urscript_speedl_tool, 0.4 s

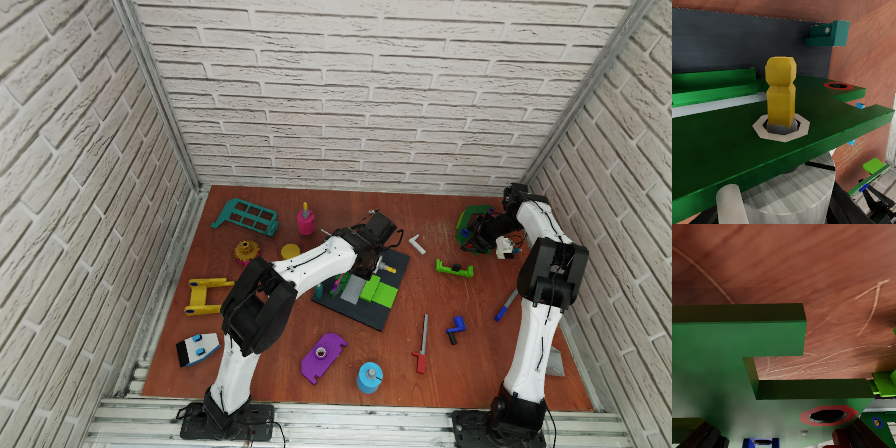R 445 855 612, -42 88 21, -47 -1 -89, 70. L 115 793 492, 21 87 45, 36 -49 79, 53. Camera 905, 3 79 61, 100 -4 0

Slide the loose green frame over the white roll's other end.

speedl(in_tool([-0.004, 0.000, -0.005, 0.01, -0.01, 0.00]), a=5) # right
rq_move(96) # right
speedl(in_tool([0.000, 0.000, 0.000, 0.00, 0.00, 0.00]), a=5) # left
rq_move(143) # left
